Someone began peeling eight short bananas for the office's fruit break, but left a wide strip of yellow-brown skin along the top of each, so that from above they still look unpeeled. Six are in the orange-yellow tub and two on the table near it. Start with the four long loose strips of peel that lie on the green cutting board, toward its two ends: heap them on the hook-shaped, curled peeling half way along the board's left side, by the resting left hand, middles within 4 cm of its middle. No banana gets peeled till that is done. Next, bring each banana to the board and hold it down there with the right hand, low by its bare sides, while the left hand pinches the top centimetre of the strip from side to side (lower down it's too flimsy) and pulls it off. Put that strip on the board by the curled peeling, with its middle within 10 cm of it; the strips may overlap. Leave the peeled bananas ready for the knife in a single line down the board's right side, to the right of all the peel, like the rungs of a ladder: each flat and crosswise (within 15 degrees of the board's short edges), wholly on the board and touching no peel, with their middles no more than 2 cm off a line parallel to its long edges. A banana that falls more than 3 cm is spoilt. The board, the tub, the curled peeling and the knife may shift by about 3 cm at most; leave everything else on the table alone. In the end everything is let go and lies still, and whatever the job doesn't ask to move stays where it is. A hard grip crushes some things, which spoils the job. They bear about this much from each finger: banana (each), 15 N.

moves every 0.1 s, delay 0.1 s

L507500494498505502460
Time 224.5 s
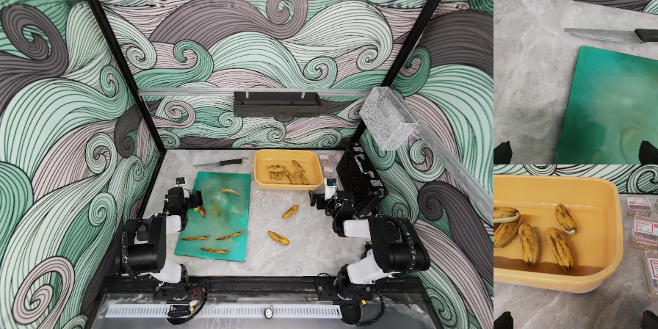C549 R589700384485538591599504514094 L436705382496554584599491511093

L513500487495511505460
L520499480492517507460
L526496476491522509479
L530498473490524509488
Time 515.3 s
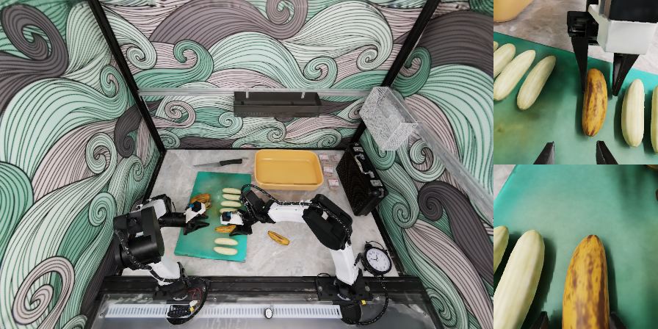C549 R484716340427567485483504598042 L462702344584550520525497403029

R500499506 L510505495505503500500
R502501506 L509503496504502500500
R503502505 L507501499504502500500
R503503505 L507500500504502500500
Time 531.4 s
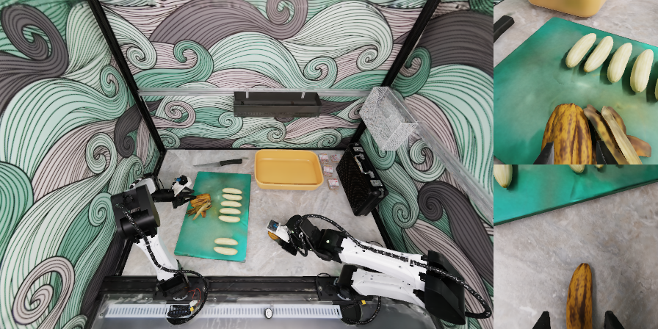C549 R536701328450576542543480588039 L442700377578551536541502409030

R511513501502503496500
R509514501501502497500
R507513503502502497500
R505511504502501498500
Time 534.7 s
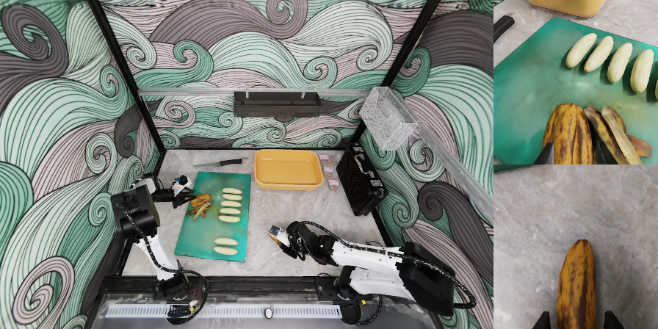C549 R539716331456578545545476586039 L442700377578551536541502409030

R497506501
R497506501
R497505502
R497504502
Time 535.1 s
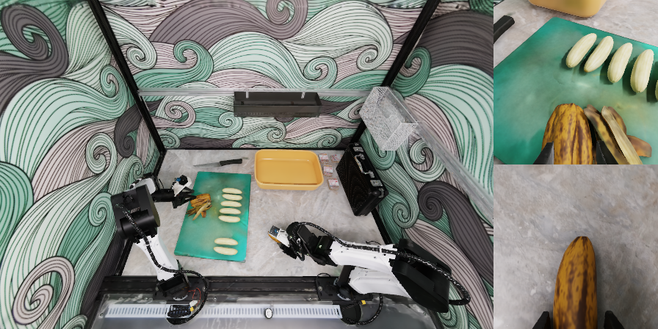C549 R540718331456578545545476586039 L442700377578551536541502409030

R497502500
R496500499
R496499499
R497500498
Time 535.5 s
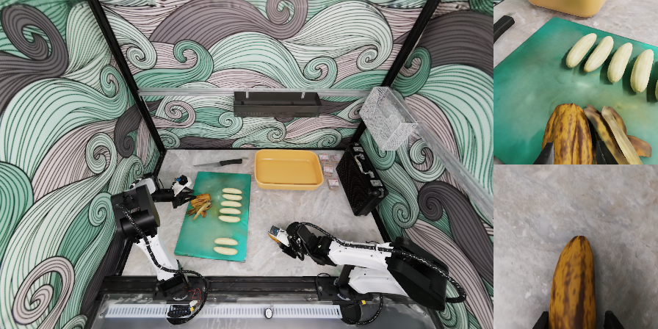C549 R540719332456577546545475586039 L442700377578551536541502409030

R497500498
R498501498
R498501498
R499500498
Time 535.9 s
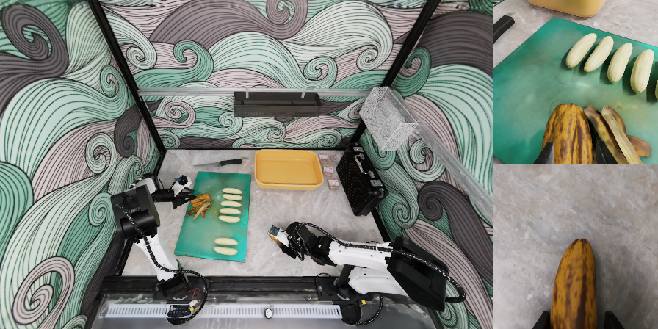C549 R539719332455577545545476586039 L442700377578551536541502409030

hold
hold
hold
hold
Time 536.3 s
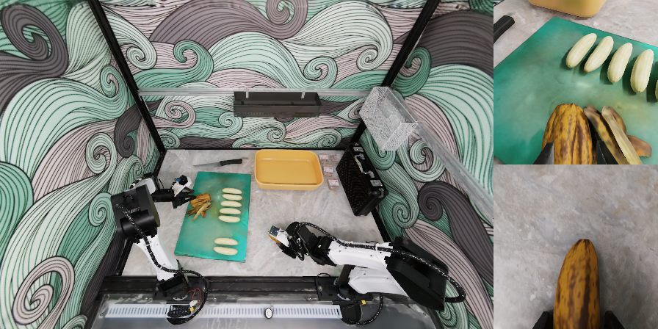C549 R539719331454577544545477587039 L442700377578551536541502409030

R500500500501501500495
R500500500501501500495
R500499501501501500495
R499498501500501501495
R499498501500501501495
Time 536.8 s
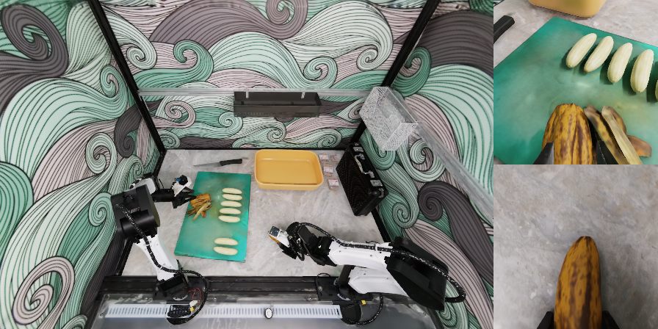C549 R539719331454577544545477587032 L442700377578551536541502409030

R499498501501501501495
R499498501501500501495
R499498501501500501495
hold
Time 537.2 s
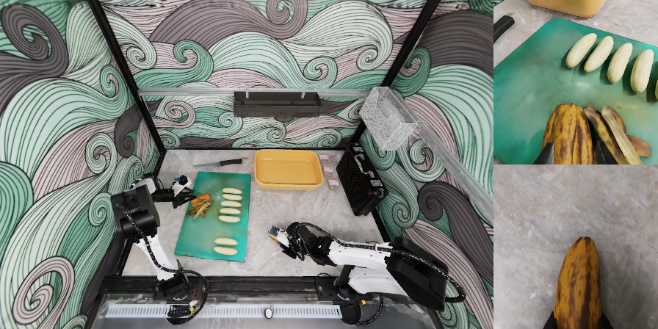C549 R539719331454577544545477586026 L442700377578551536541502409030

hold
hold
hold
hold
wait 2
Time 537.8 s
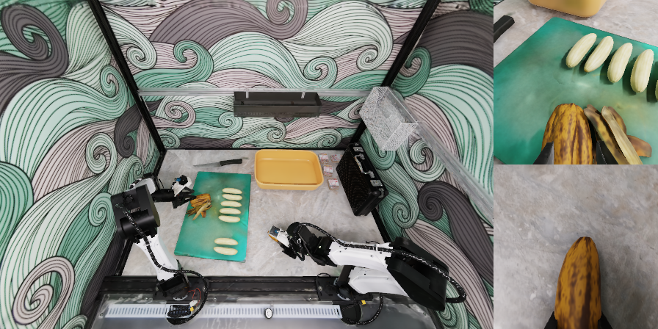C549 R539719331454577544545477586026 L442700377578551536541502409030

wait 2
R499491499
R498483497
R497471495498499500500
R496463494496498500500
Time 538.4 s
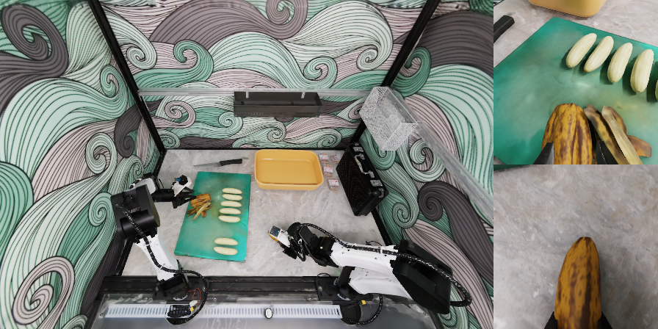C549 R539715331452575545545477586026 L442700377578551536541502409030

R492460495491494500500
R489462492485490500500
R491474490484489498500
R482488491483488498500
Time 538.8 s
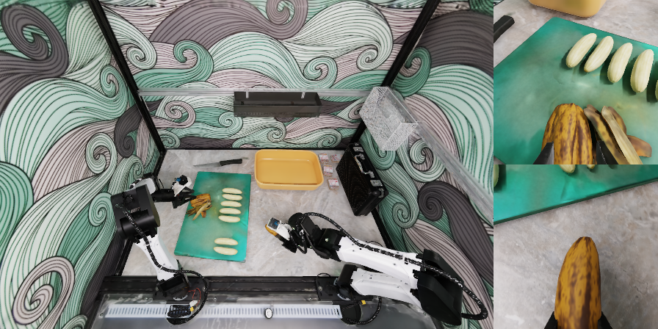C549 R534699333447574540542483589026 L442700377578551536541502409030

R472500491483487497500
R463504494483487498500
R457499498485487501500
R453496500486487504500
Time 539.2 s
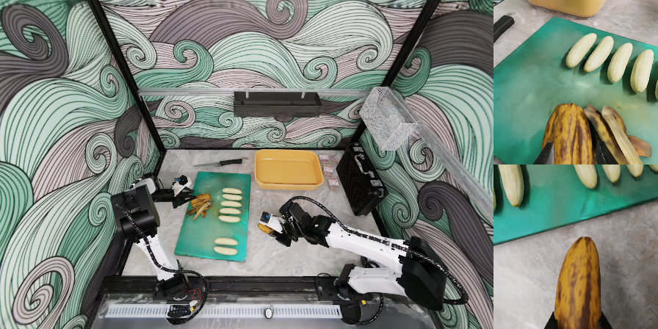C549 R525700333446581524534495594026 L442700377578551536541502409030

R451497500486486504500
R466499497489489503500
R467499496488489503500
R465499496487489503500
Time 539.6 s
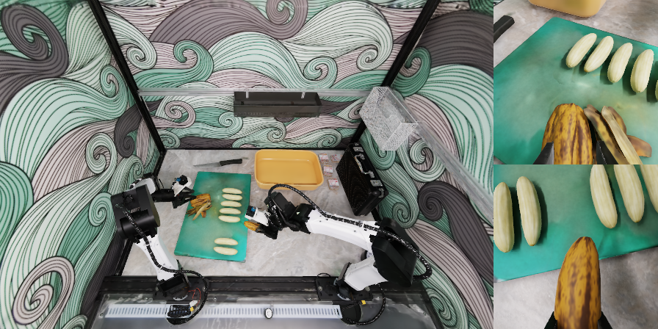C549 R513699335442580512526505596026 L442700377578551536541502409030

R455499500486487503500
R466500497489489502500
R468501494488489502500
R467501493487488502500
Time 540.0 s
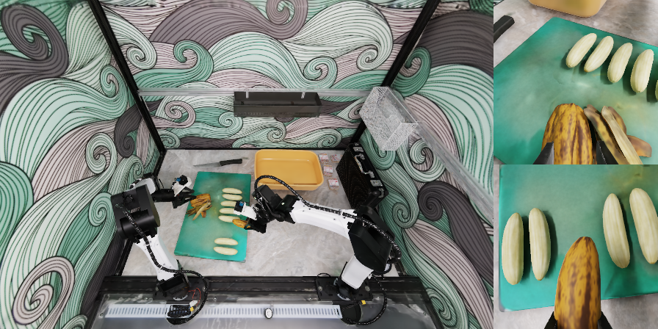C549 R501699338439579501518513597026 L442700377578551536541502409030

R457501497485487502500
R469503495487489502500
R472506493486489501500
R471510492485488501500
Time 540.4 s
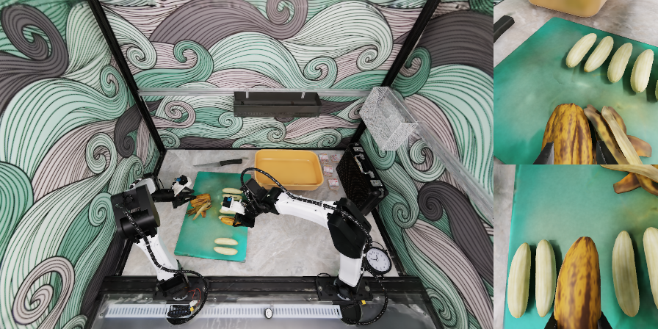C549 R489698340437577490510521597025 L442700377578551536541502409030

R464510495484487502500
R475525493487489501500
R489537488489492500500
R499531486491494499500
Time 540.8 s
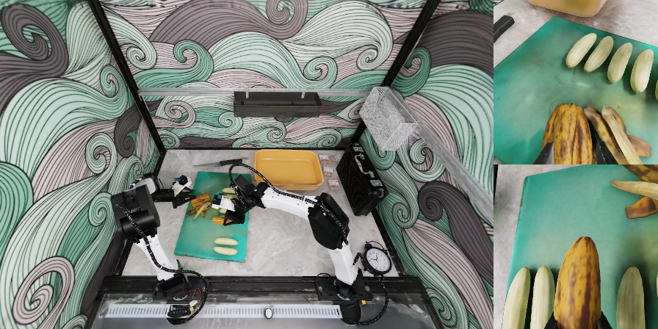C549 R480703342437575479503529596025 L442700377578551536541502409030

R500526488493495500500
R500521490494496501500
R501521491495496501500
R502523491495496500500
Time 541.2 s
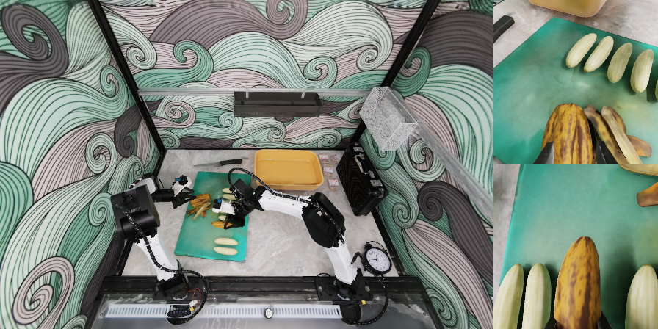C549 R480708341437574477502531595025 L442700377578551536541502409030

R502524491495496500500
R502523491495497500500
R502519491495497500500
R502514492495497500500
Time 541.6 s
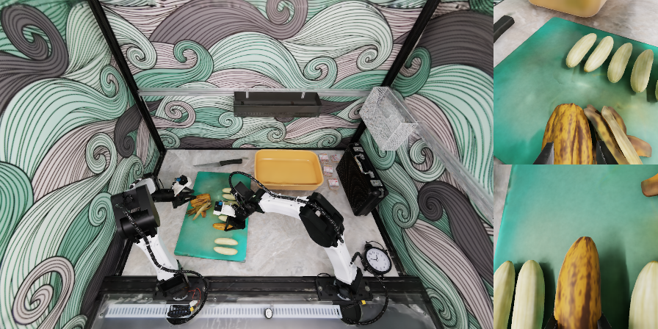C549 R481713341437574477501530595025 L442700377578551536541502409030

R501511492494497500500
R501511492494497499500
R502511491494497499500
R502511491494497499500
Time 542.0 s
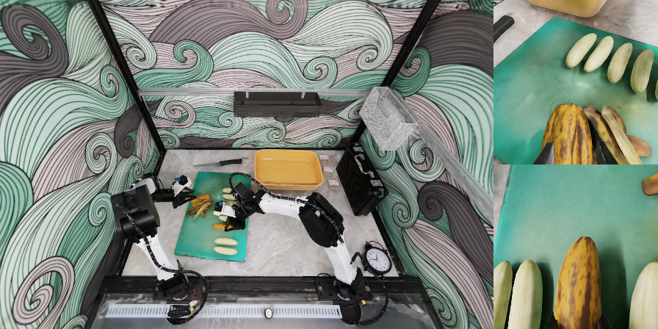C549 R480713340437574477501531595025 L442700377578551536541502409030

R502509493495497499500
R501504495496498499500
R501501497498499500508 L504497494500501500500
R500498499499499500508 L507493488500502500500
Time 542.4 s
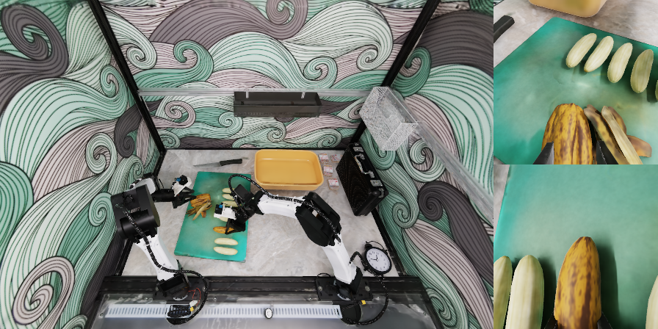C549 R481716338438573472499535594028 L442700377578551536541502409030

R499491503500500501513 L515489476499504500500
R500485506501500500509 L521485464499506500500
R500485507501500500505 L521483466501507500500
R500485506506501502500 L522487463502508501500
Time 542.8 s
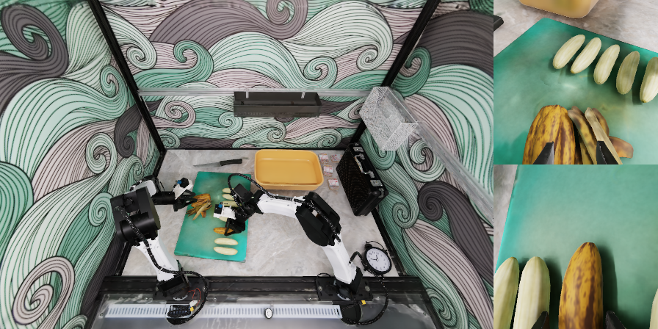C549 R480713338438572471497536593041 L446698370579551533538500408030

R502485506510501504500 L523494460501508501500
R503486507511501505500 L522497460500507501500
R503482509516502508500 L522497459500508501500
R501480510520502510500 L522498459501508502500
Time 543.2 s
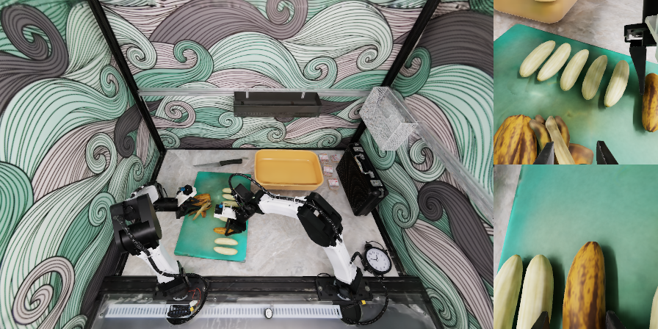C549 R481713338436572473496532595041 L452697360581551528533500406030

R502482509520503510500 L520500461501508501500
R501485508523503511500 L521503462501508502500
R501489505525503513500 L520506465501508502500
R500489505521503511500 L516506472501506502500
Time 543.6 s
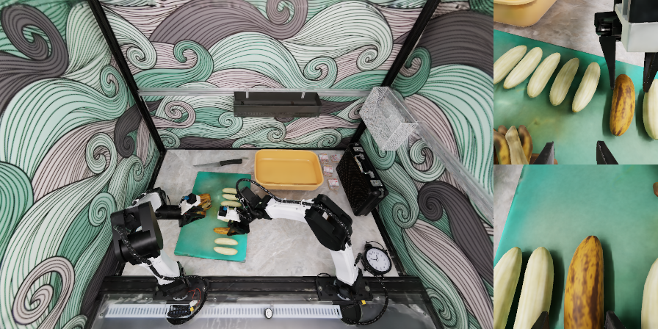C549 R484713337431570483494518598041 L458698349583550523527499404030

R496490509517503509500 L513508478501506503500
R495493512513503507500 L511510482502505503500
R496494511510503505500 L509509486502504503500
R498497508508503503500 L509510487503504503500
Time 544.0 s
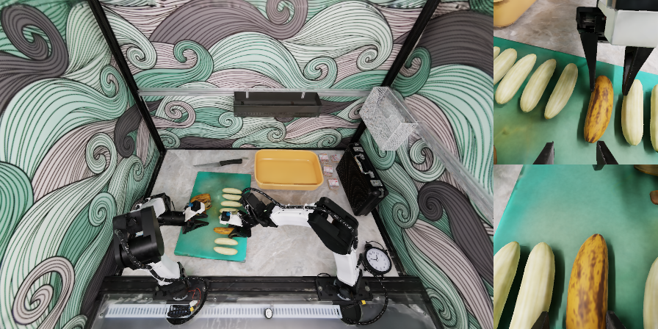C549 R484714337427567490493508599041 L463701344585550518522498403030

R498499507506503503500 L507509490503504503500
R499502506505503502500 L508510489502504503500
R500504505505503501500 L506508491502503503500
R500505505504503500500 L505508492502503503500
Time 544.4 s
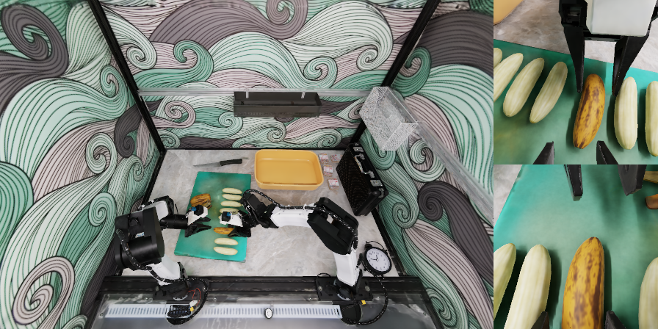C549 R483713338425565491493505600041 L465704342585550517519499402030

R501507505504503500500 L505507492502502503500
R501510505503503499500 L505508492501502503500
R502512504503503499500 L506508491501502502500
R502512504503503499500 L504507493501502502500
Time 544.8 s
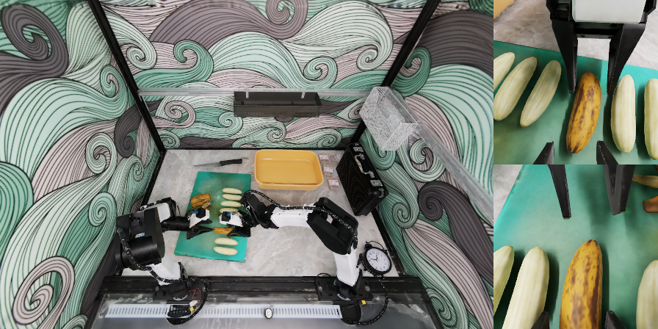C549 R483714338424565492493505600041 L466706340585550516518500402030

R502510504503503499500 L503505494
R502507504503503499500 L502503495
R502506504503503499500 L501502495
R502506504503503499500 L501502494
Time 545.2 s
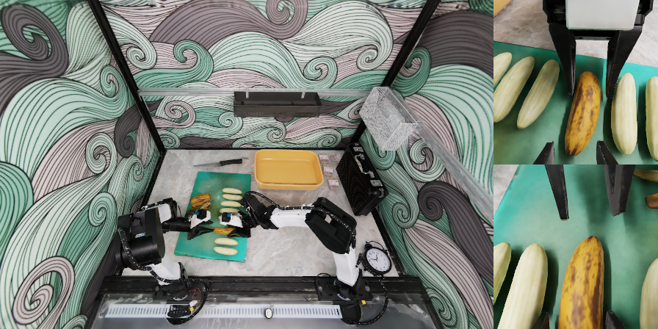C549 R483715338424565492493504600041 L467706340585551516517502402030

R502506504503503499500 L501502494
R502505503502503499500 L501502494
R500503503 L501501495
R500501502 L501501496
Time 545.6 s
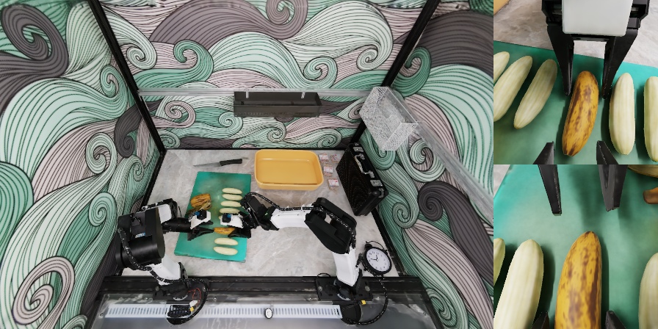C549 R484716339425566495495502600041 L467707339585551515517501401030

L500500498
hold
hold
hold
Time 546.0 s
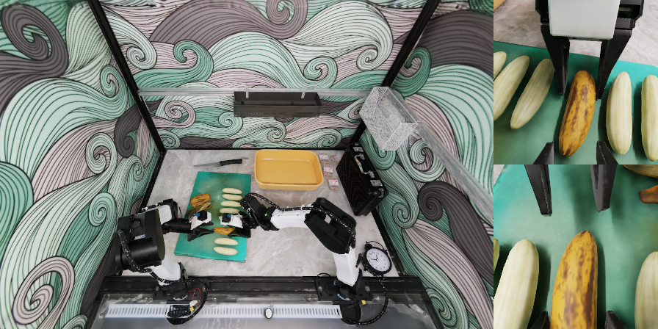C549 R484716339425566496495501600041 L467707339584552515516502401030

hold
R500500499500500500495
R500500499500499500495
R500500499500499500495
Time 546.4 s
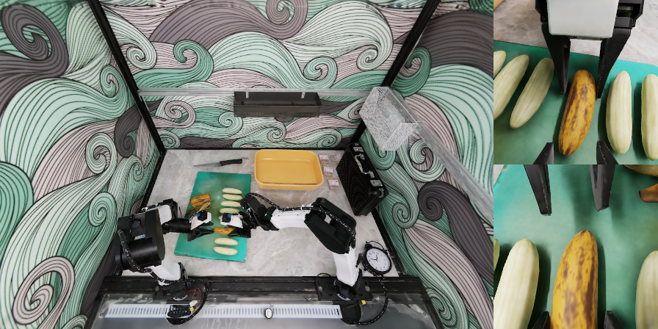C549 R484717339425566496496502600037 L467707339584552515516502401030

R500499500500499500495
R500499500500499500495
R500499500500499500495
R500499500500500500495
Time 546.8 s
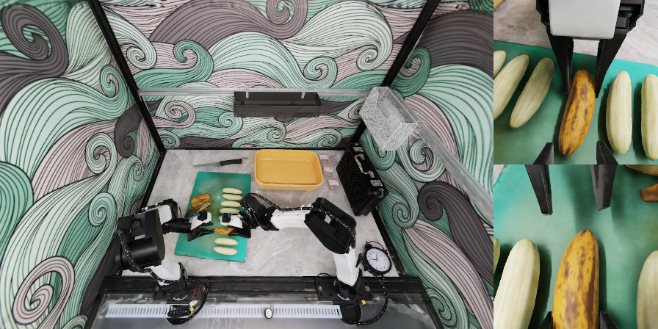C549 R484717339425566496496502600030 L467707339584552515516502401030

R500499500500500500495
R500499500500500500495
R500499500500500500495
hold
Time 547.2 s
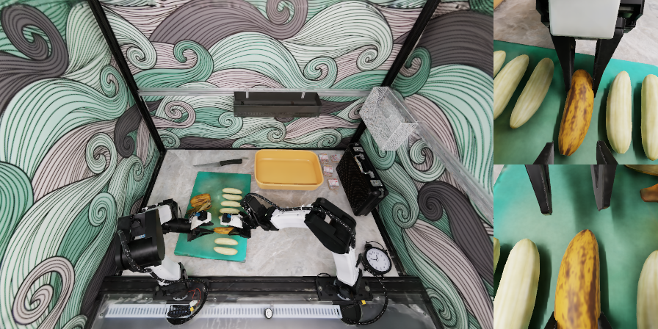C549 R484717339425566496496502600025 L467707339584552515516501401030

hold
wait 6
R500501500 L507501501500506497500
L513501502500512494500
L518503504500518491500
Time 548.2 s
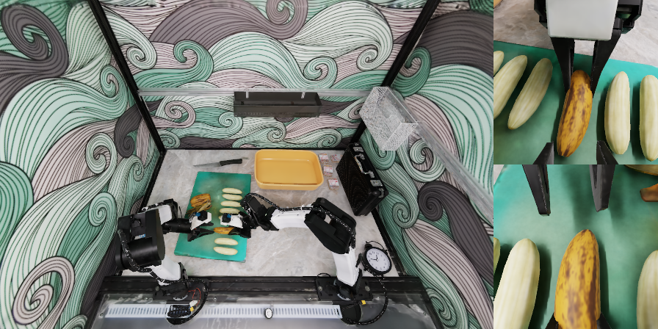C549 R484717339425566496496502600024 L468707339585551510512500401030

L519502505501518490500
L516499503502515490500
L513499500502510491500
L509501499502506493500
